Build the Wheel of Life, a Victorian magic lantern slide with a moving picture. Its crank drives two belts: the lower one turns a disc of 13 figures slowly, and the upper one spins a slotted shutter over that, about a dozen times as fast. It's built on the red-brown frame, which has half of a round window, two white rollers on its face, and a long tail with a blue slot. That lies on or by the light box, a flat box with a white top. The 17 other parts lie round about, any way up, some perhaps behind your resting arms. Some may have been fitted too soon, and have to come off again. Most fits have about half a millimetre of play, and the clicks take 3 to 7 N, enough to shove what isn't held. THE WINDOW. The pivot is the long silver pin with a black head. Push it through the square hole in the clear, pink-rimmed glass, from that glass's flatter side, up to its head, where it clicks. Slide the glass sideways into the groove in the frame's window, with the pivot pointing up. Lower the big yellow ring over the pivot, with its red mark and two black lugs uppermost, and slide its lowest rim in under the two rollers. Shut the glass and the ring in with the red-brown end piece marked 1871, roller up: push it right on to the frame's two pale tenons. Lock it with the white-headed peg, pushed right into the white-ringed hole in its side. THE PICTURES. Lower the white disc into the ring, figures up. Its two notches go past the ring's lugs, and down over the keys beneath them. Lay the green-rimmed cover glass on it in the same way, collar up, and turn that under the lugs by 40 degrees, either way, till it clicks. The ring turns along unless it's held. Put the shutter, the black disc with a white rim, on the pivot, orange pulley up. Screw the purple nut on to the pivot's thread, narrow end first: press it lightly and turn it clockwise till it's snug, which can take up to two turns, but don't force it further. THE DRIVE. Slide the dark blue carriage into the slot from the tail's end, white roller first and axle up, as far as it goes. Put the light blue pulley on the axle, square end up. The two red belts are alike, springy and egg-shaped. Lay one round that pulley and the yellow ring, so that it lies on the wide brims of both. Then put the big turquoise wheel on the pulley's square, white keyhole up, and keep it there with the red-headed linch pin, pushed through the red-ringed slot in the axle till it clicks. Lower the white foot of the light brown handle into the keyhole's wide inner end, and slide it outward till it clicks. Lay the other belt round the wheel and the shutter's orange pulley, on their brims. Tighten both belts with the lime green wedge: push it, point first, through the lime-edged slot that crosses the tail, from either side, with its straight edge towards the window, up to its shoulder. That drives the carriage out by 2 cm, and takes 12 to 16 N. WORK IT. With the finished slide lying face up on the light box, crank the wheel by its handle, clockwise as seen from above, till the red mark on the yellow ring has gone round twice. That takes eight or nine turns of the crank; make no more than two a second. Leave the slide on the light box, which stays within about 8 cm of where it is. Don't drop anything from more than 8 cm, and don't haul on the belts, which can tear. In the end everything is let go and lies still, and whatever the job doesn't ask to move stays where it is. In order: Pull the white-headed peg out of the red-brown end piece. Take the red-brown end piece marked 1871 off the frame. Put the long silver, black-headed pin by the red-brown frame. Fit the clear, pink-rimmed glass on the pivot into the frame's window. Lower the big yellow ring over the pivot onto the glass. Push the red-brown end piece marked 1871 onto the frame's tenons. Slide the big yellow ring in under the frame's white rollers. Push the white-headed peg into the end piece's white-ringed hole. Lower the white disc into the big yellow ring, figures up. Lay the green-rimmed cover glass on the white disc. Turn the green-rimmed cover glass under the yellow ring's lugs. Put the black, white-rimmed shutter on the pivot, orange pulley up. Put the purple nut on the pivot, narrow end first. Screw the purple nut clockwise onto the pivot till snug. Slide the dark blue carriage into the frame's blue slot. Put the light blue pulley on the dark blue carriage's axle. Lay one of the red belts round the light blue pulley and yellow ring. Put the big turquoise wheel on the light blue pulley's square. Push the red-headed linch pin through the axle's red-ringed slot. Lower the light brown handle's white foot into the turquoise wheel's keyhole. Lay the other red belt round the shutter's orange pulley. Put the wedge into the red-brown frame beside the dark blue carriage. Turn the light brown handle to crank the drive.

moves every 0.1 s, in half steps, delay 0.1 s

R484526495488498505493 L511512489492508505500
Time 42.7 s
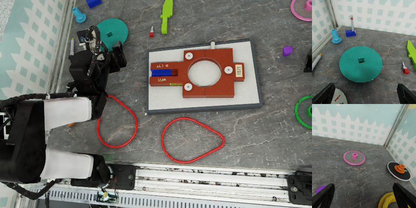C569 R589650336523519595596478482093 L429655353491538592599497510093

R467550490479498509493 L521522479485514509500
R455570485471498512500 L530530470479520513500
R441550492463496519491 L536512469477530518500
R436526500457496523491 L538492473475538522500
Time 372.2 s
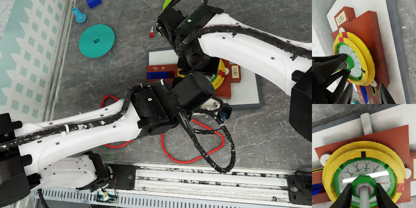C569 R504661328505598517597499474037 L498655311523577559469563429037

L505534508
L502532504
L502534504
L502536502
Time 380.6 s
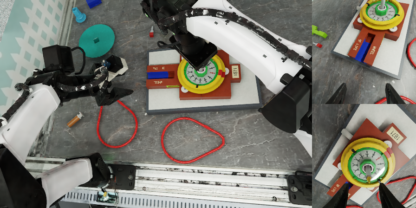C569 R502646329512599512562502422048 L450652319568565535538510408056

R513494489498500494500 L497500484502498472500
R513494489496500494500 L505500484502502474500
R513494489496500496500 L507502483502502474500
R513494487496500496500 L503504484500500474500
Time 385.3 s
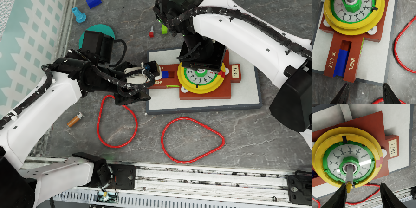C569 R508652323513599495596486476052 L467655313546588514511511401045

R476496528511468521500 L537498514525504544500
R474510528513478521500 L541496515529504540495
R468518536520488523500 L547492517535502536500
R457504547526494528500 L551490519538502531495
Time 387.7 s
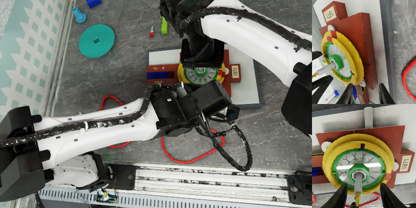C569 R505655327504600501599496489052 L499658307511582556477557421036

R500504500 L513478515513494491500
R500504500 L511480513512494493500
L509484509508496495500
L507490508506498496500
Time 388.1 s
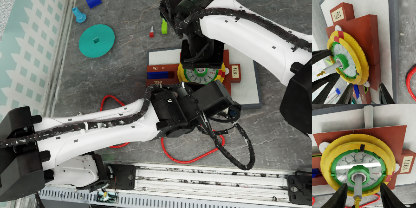C569 R505656327505600500599495489052 L500656308512579560481561423036

R502494500 L502496504
R502496498
R502496498 L496504498
L496504496
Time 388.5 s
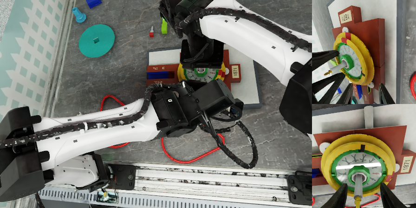C569 R505656327504600501599496489052 L501654309513578562482563424036

L496504496
L496504496
L496504496
L496504496
L496504496
L496504496
L496504496
L498502498
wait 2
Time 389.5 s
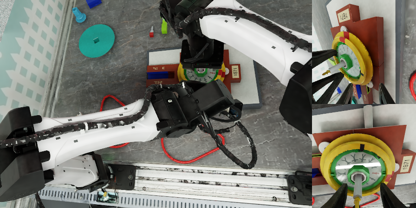C569 R506656327505600500599495489052 L500655309512578561482563424036

hold
R498504502 L502508506
R496508504500500502500 L505516512
R496512504 L507520514500502502500
R494516504 L507524514
R494522504 L507528516
R494524504500502504500 L503530516
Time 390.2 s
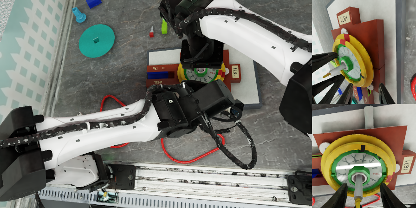C569 R505656327504600501599496489052 L501656310513577562480563425036

R494526504 L503530516
R492526505 L505530516
R491518509 L505528514
R492516507 L505524512
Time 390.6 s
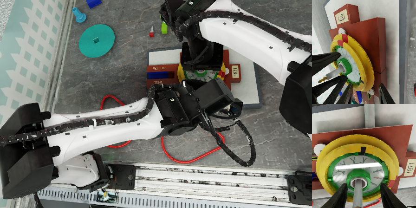C569 R505659327504600500599496489052 L501658311513577562480563425036

R494516504 L505520508
R496512502 L504516506
R496510502 L502516504
R496508502 L502518504
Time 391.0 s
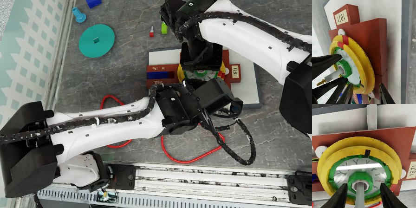C569 R505660327503600501599497489052 L502659312513577562480564425036

R498508502 L502518504
R498508502 L500514504
R500506502 L500508502
R500504502
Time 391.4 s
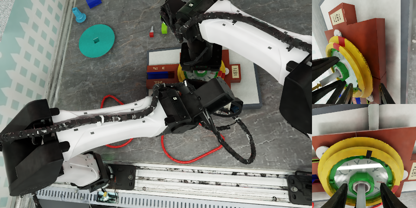C569 R504660327503600501599498489052 L502661312512578561480563425036

R502504502
R502504500
R502504500
hold
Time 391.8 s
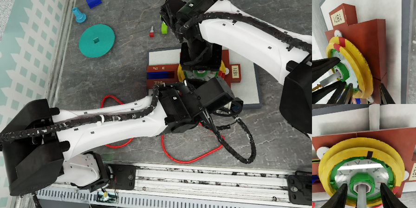C569 R504660328502600501599498489052 L502661312513578561480563425036

hold
hold
R500502500498500500460 L500500500498500500464
R500502500498500500460 L500500500498500500464
R506502498498500498463 L498500500500500500479
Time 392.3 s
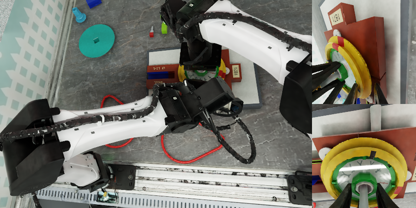C569 R504660328501600501599499488037 L502661312513578561480562424021

R504502498498500498464 L498500500500500502479
R504502498498500498464 L498500500500500502479
R504502498
R504502498
R504502498
R504502498
R504502498
R504502498
R504502498
R504502498
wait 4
R502502498498508498490
R502502498498516498490
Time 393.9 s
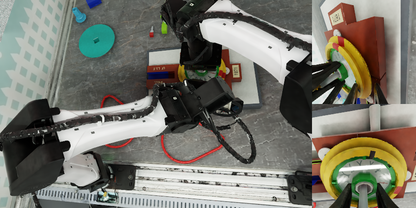C569 R504660328501600501599499488037 L502661312513578561480562424021

R502502498498522498490
R502502500500524498490
R502502500500526498490
R502502498500528498490
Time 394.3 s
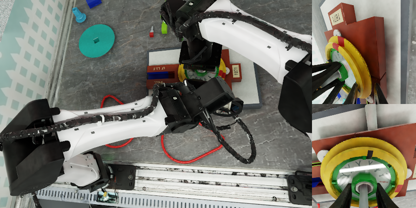C569 R504660328502600500598499480037 L502661312513578561480562425021

R502502498500524498490
R502502500500518498490
R502502500500514498490
R502502500500512498490 L504500500
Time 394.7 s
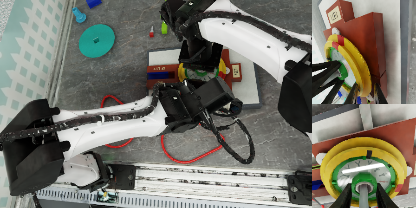C569 R504660328502600500597498475037 L501661312511578561478562425021

R502502498500510500490 L504500500
R502502498500510500490 L504500500
R502502500500508500490 L504500500
R502502500500508500490 L506500500
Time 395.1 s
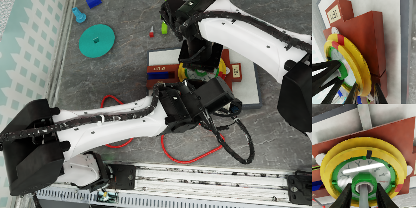C569 R504660328502600500596498473037 L501661312511578562478562425021

L506500500498500494490
L501510492494502496500
L501510492494502496500
L501510492494502496500
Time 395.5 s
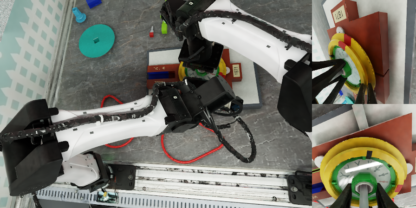C569 R504661328502600500595498468037 L502659313511577563480564426000

L502510494494502498500
L502510494494502498500
R502500498500500500490 L501510492494502498500
R500500498500508500490 L502510494
R500500498500512500490 L502510494
R500500498500516500490 L502510494
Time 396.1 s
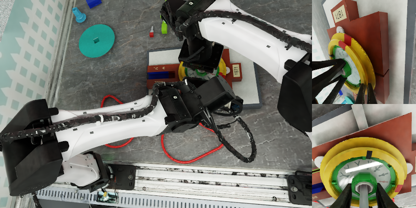C569 R504661328502600500594498466037 L501659313511577563480564426000

R500500498500512500490 L504508494
R502500498500508500490 L504508494
L506508496496502496500
L506508496496502496500
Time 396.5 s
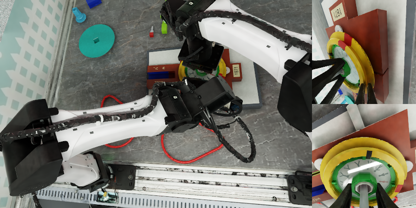C569 R504661328502600500592498461037 L501660313510577563480563425000

L506508496496504496500
L506508496496504496500
L506508496496504496500
L506506496
L506506496
R500500498500500500514 L492496470490504499500
R502500498500500500512 L480484445482504503500
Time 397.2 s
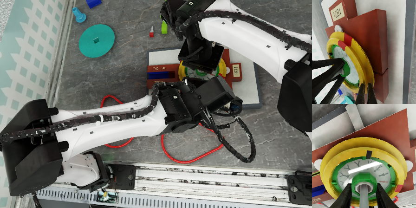C569 R504661328502600500592498461037 L501660312511578562480562424000

R500500498500500500511 L478482447482504503500
R492494507 L473466458476506494514
R492492507 L472456470467510484509
R496472504502498502500 L467456482460508477512
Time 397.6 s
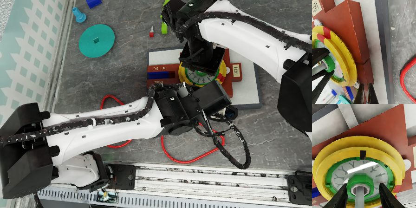C569 R505662327503600498591496460048 L496660306509587549477550416011

R500452500502498500500 L459462493458508475500
R498432502 L462472495460508473511
R496426504 L463476492462508471508
R496432502502498502500 L463476492466508466512
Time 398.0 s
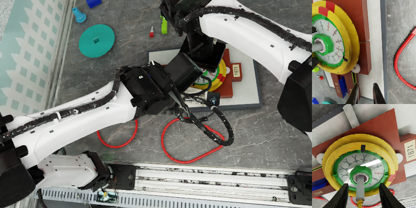C569 R504653328502600499591498460048 L487657308517594531487533406021

R500442500 L461476491467506462508
R504466496 L461480491473504460511
R502484498 L461482491475502458507
R509500489496498494500 L465482490481502457511
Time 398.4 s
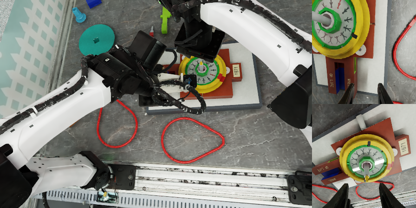C569 R503645329500600502591501460048 L477655311531594517499518402035

R507502489496498494500 L468478494485500455507
R506502494 L468478496491498453510
R504502496 L468476498497496452506
R504502496 L468478498501494452509
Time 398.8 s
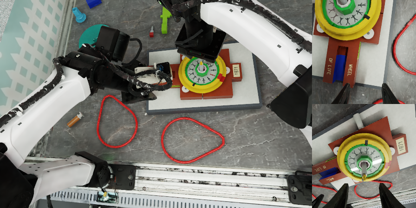C569 R504645328501600500591499460048 L467655313546588513514507401048

R504500496 L470476502507494451506
R502498496 L470476508513492453508
R502496496 L471474510517492455505
R504498494 L473474510523492456500
